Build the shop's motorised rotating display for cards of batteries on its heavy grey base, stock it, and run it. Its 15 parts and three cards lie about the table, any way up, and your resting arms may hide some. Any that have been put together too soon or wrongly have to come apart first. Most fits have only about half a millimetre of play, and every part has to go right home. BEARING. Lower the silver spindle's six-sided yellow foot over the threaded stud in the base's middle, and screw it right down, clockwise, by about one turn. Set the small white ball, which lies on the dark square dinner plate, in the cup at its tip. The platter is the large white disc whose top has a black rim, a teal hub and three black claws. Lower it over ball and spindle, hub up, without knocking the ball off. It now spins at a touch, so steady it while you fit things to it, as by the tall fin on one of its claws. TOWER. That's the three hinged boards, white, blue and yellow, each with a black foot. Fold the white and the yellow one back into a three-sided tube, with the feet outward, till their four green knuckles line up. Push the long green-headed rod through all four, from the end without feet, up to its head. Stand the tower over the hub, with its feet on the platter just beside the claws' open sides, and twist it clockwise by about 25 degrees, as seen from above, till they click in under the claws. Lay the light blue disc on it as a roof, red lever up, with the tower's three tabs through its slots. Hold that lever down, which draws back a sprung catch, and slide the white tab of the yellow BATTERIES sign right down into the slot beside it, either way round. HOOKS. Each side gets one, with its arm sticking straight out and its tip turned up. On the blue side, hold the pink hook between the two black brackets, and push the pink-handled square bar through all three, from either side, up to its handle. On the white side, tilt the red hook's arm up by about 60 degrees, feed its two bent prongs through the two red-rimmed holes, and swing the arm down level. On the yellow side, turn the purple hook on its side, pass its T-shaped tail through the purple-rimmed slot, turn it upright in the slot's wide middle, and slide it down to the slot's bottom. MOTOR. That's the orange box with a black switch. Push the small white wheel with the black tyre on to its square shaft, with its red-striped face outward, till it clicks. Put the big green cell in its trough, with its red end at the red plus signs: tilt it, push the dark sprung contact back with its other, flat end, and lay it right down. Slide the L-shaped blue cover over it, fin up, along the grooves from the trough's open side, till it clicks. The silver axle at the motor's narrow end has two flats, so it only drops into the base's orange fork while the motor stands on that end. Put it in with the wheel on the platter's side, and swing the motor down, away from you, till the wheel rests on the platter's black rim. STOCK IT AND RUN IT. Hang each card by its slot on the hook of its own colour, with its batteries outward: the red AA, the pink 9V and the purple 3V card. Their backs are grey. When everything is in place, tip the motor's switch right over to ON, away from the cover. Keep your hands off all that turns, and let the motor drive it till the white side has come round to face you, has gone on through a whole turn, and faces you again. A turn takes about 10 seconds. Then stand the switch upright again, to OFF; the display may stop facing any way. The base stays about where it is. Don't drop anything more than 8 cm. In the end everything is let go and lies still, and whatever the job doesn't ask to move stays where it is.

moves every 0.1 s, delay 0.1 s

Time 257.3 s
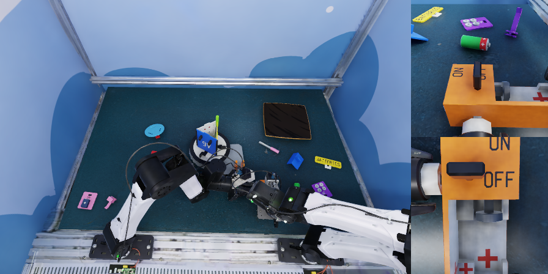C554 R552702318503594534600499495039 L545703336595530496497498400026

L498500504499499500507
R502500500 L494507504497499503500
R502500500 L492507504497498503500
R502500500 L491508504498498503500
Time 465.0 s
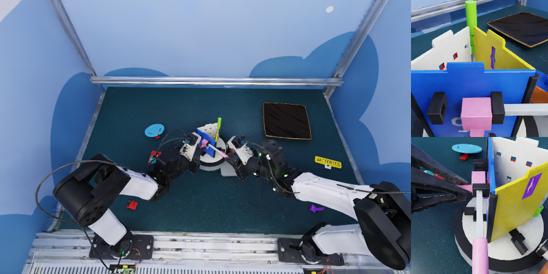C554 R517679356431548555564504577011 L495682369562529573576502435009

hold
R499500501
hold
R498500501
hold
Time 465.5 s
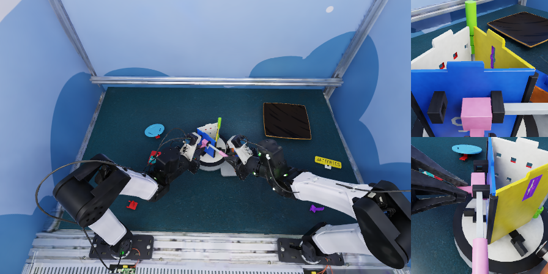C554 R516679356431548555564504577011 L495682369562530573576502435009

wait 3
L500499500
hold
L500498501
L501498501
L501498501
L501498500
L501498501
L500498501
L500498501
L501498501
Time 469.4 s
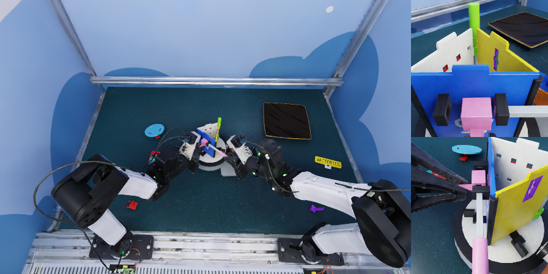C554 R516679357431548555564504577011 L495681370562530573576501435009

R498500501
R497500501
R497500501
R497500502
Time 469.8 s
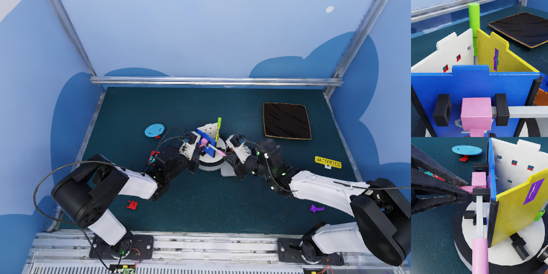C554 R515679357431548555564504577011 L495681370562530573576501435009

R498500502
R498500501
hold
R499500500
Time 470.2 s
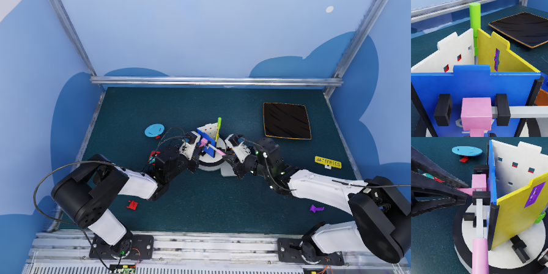C554 R515679358431548555564504577011 L494681370562530573576501435009

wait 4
R499500501
hold
R498500502
R498500502
R497500503
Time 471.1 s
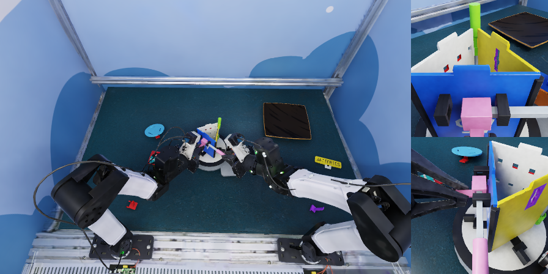C554 R514679358431548555564504577011 L494681370562530573576502435009

R497500503
R498500502
R498501502
hold
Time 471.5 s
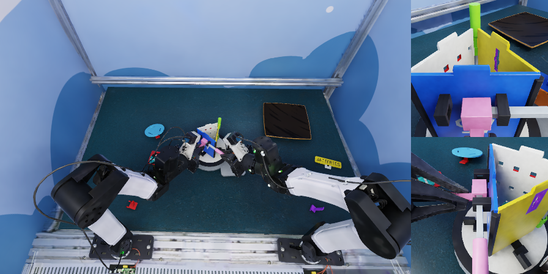C554 R513679359431548555563504577011 L494681370562530573576502435009

hold
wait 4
R499500502
R497500503
R496500503
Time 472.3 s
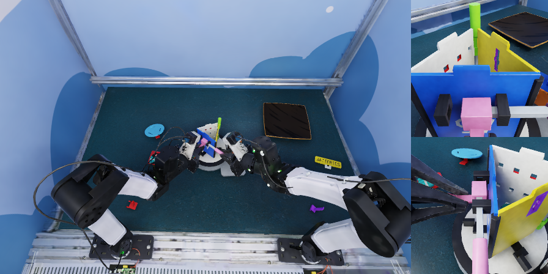C554 R512679359431547555563504577011 L494681370562530573576502435009

R496501503
R497501503
R497501503
R498501503
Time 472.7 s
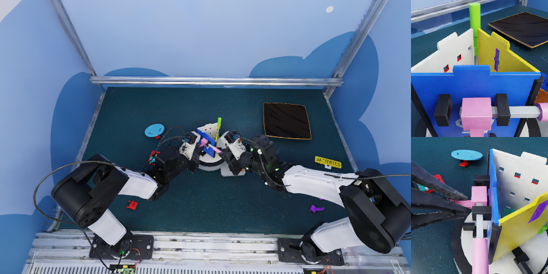C554 R511679361431547555563504577011 L494681370562530573576502435009

R499501502
hold
hold
hold
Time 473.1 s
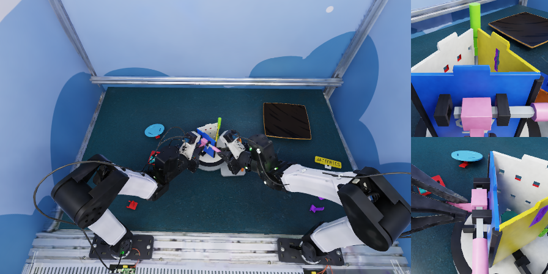C554 R510679361431547555563504577011 L494681370562530573576502435009

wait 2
R500501501
hold
R499501502
R499501502
R498501502
R498501502
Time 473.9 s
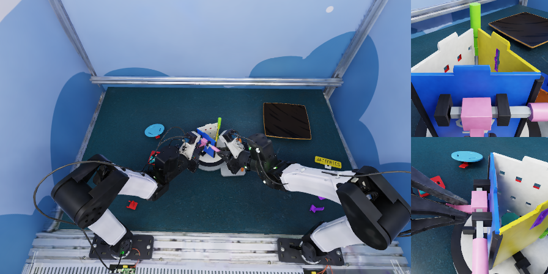C554 R510679362431547554563504577011 L494681370562530573576502435009

R498501502
R498501502
R498501503
R498501503
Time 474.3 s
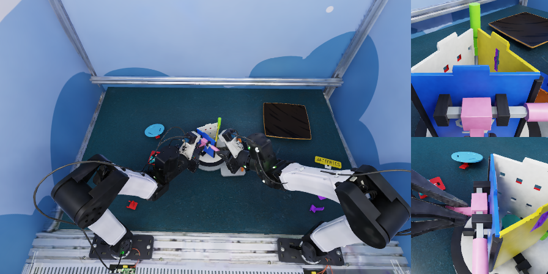C554 R509679362431547554563504577011 L494681370562530573576502435009

R498501503
R498501503
R499501502
R499501502
R499501502
R499501502
R499501502
R499501502
R499501502
R500501502
R500501502
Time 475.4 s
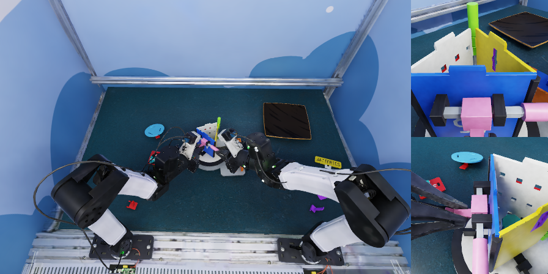C554 R509679362431547554563504577011 L494681370562530573576502435009

hold
R500501502
hold
L500499500500499500509
hold
L499499500500499500514
L498500501500499499512
L498500501500500499511
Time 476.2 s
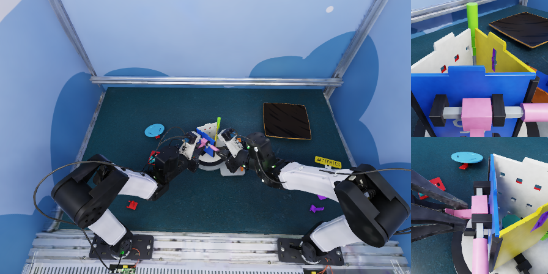C554 R509679362431547554563504577011 L494681370562530573576502435018

R500501501 L498500500
R501501500 L497502497
R502501499500501499490 L496502495
R503501498 L491501491
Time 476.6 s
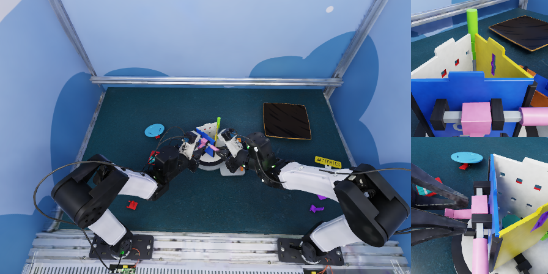C554 R509679363431547554563504577011 L495680370562528573576502435025

R503501497499502499490 L488500487
R504501497 L488504487497500502500
R504501497 L488507488496500502500
R504501497 L488512489495500503500
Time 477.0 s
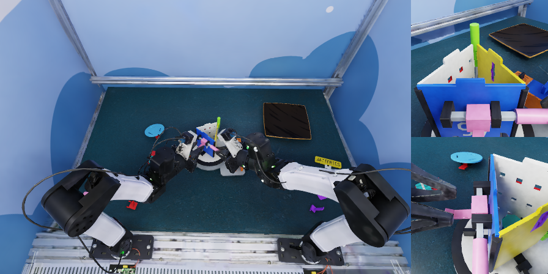C554 R509679362431547555564504577011 L493676368563524574576502435025

R505501496 L487515488495500504500
R505501496498502498490 L489514488495500504500
R505501496 L490514489495500503500
R505501496 L490513489495500503500
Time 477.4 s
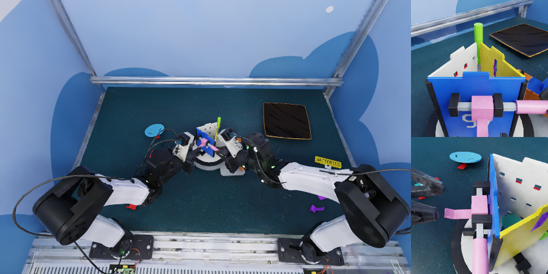C554 R509678362432548555565504576011 L490675366562524574576502436025

R504501496 L489514490495500504500
R503501497 L491514491495500504500
R502501498 L493515493495501504500
R501501498 L495517494494501504500
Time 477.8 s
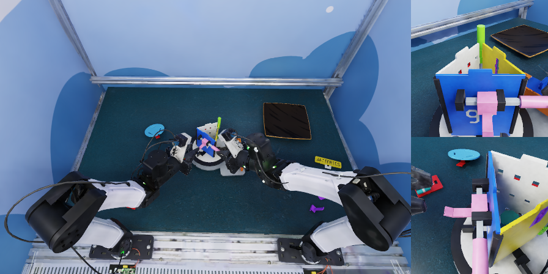C554 R510678362433549555565504576011 L488674365562524575577502436025

R501502499 L495518494494501504500
R500502499 L496517494495500503500
R500502499 L496515494495500503500
L497513495496500503500
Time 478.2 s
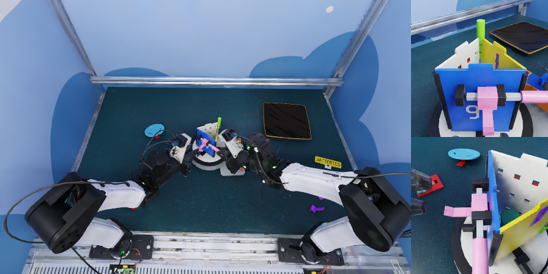C554 R510678362433549555565504576011 L488676364562526574576502435025

L498508497497500502500
L499504499
hold
hold
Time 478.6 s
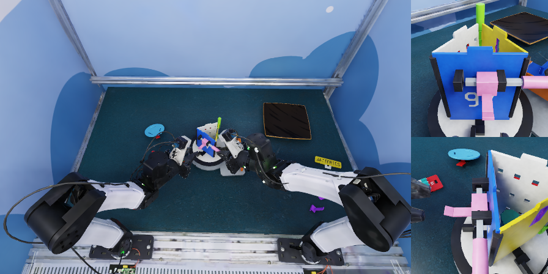C554 R510678361433549555565504576011 L487678363561530573576501435025

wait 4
R499501500
R498501501
R498501501
R497501502
R497501503
R496501503
R495501504500499500490
R495500504
R495500504
R495500504
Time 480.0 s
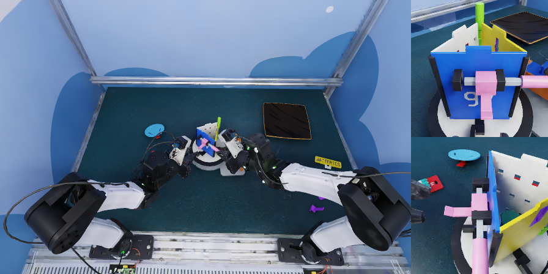C554 R510678362433549555565504576011 L487678363561530573576501435025

R495500504
R496501504
R496500503
R497501502
R498501501
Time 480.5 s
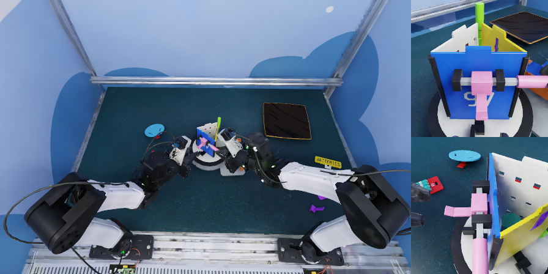C554 R509678362432549555565504576011 L487678363561530573576501435025

R499500501
hold
hold
hold
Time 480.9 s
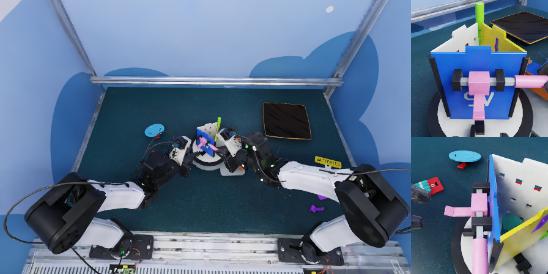C554 R508678363432549555565504576011 L487678363561530573576501435025

hold
R500501500
R499501501
R498500502
R497501503
R496501503
R496500503
R497500503
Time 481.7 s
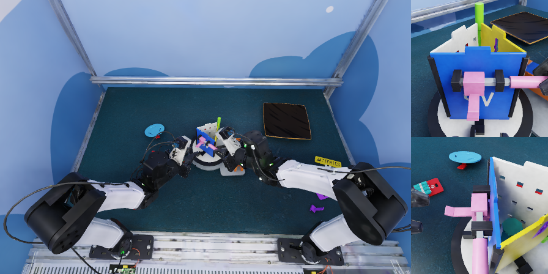C554 R507678364432549555564504576011 L487678363561530573576501435025

R497501504
R496501504
R496501504
R497501504
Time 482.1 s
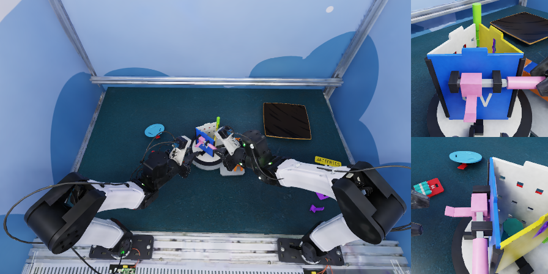C554 R507678364432550554564505576011 L487678363561530573576501435025

R497501503
R497501503
R498501503
R498501502
R498501502
R498501502
R498501502
R498501502
R498501502
R498501502
R498501502
R498501502
R498501502
R500501503501501501509
R501501504
R502501503
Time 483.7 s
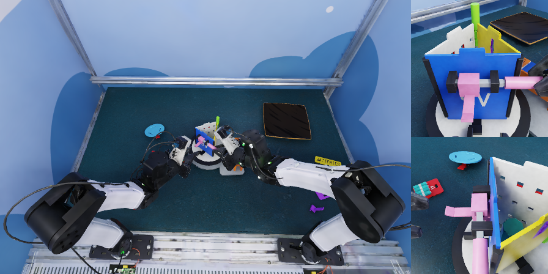C554 R506678364432550554564504576012 L487678363561530573576501435025

R503501502500501501500
R503501501
R502501500
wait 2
R501501499
R500501499
R498501499500499500500
R498501500
R497501501
R497501502
R497501503
R496501503
R496500504
R496500504
R497500503
R497501503
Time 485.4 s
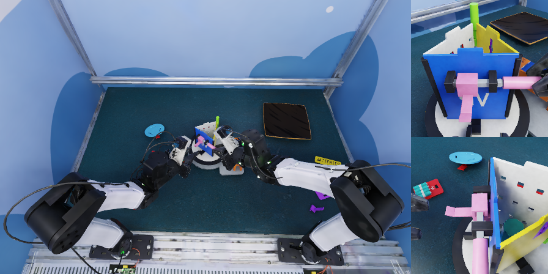C554 R506678364432550554564505576012 L487678363561530573576501435025

R497501503
R497501503
R497501502
R498501502
R497501502
R498501502
R498501502
R498501503
R498501502
R498501502
R498501502
R499501503500501500505
R501501503
R502501503500501500514
R503501502500501500506
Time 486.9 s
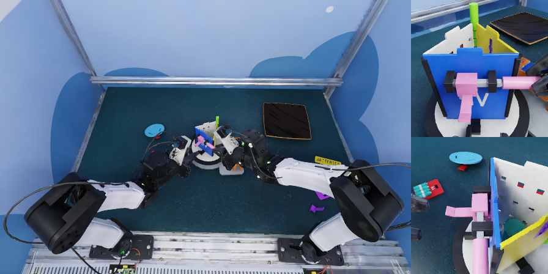C554 R506678365432550554564505577014 L487678363561530573576501435025

R502499501
R501492500
R503491499502500502500
R505491497503500503500
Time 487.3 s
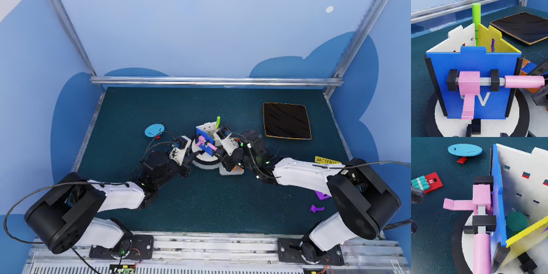C554 R506681364433552553564505576018 L487678363561530573576501435025

R508491494503500503500
R510490493503500503500
R507482495505500504500
R505480497506500505500
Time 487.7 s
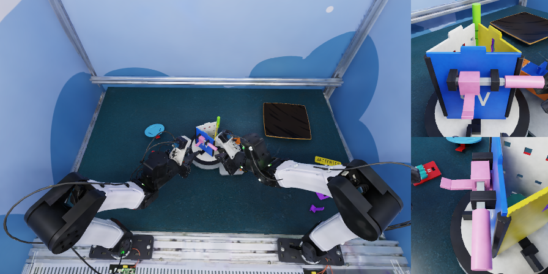C554 R509684362434555552565506576018 L487678363561530573576501435025

R503481498505500504500
R502484499505500504500
R501483501505500504489
R501483501505500504489
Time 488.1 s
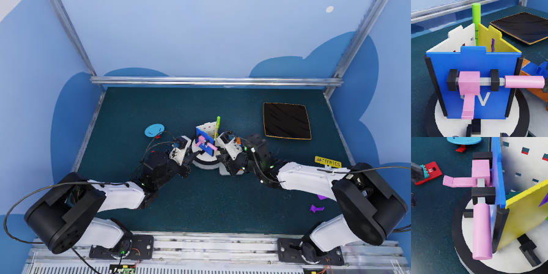C554 R510684361434554552565506576015 L487678363561530573576501435025

R500482502505500504500
R500482502505500504500
R500484502505500504500
R499490501503499503500
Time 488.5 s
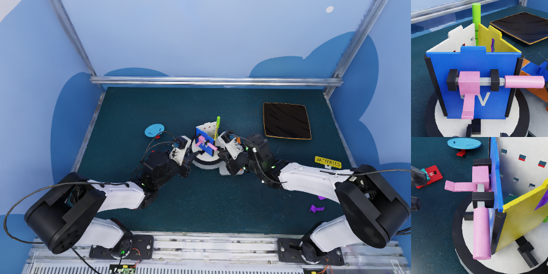C554 R510681361434552554565505576004 L487678363561530573576501435025

R499496501501499502496
R498498500
R496499499
R494500498
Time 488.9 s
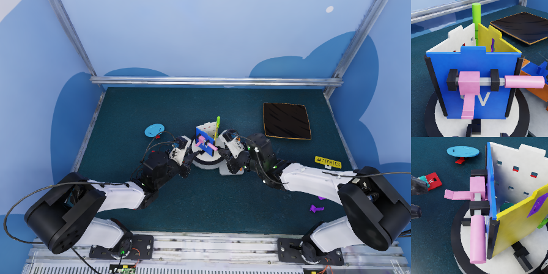C554 R510679362433550555565505575000 L487678363561530573576501435025

R493500499
R493500501
R493501502
R493501503
R492501504
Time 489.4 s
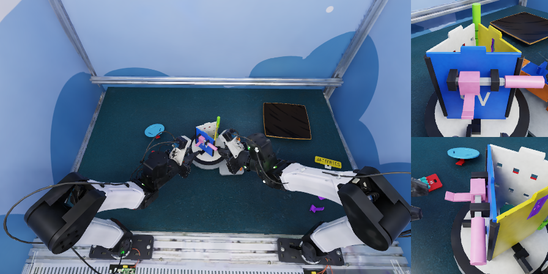C554 R510679362433549555565505576000 L487678363561530573576501435025

R491500504
R491499504
R491498504
R491499504
